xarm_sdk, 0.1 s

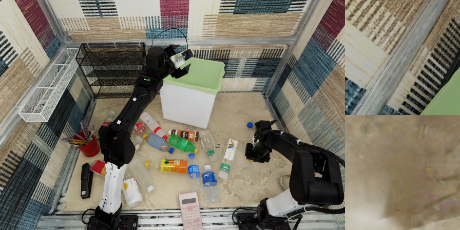R 269 -328 34, 12 0 -99, -33 -94 -4, 29. L 581 1 407, 78 -62 -6, -46 -51 -72, 87. Camera -119 49 868, 63 0 -78, -2 -100 -2
right.set_servo_cartesian([269.2, -328.2, 33.6, -177.5, -6.3, -19.7])
right.set_gripper_position(263)
left.set_servo_cartesian([581.3, 1.3, 407.4, -94.7, -43.6, -125.3])
left.set_gripper_position(798)

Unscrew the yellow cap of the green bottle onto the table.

right.set_servo_cartesian([258.6, -330.5, 21.3, -178.4, -4.5, -21.1])
right.set_gripper_position(201)
left.set_servo_cartesian([588.6, 14.9, 419.7, -91.1, -43.9, -123.7])
left.set_gripper_position(802)
